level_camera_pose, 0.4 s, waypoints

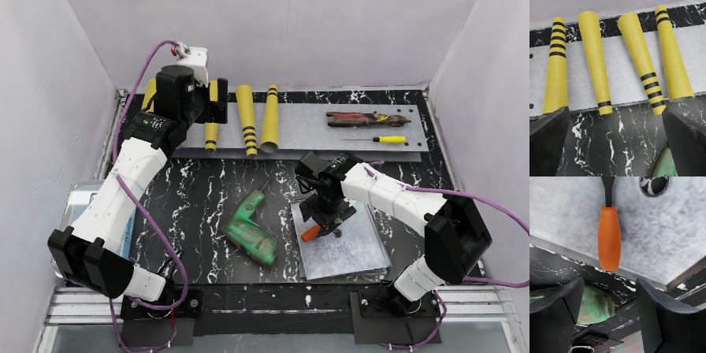R 128 850 361, 5 100 5, 62 1 -79, 48. L -150 617 578, 15 43 89, 99 0 -16, 88. Camera 940, -1 86 51, 100 1 0
R532713340505600505562501421048 L463654394515543589599500484088

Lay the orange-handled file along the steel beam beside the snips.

R532727341505600504560500420049 L463654394515543589599500484089
